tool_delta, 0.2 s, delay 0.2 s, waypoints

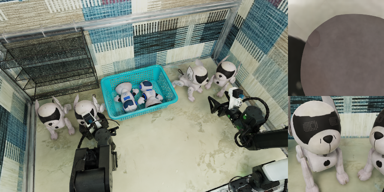R 357 686 477, -35 9 93, 94 6 35, 92. L -248 714 379, -60 3 80, 79 -9 60, 72. Camera 823, 0 82 57, 100 -1 0

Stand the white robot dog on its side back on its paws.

R500500500 L489494497501499500461
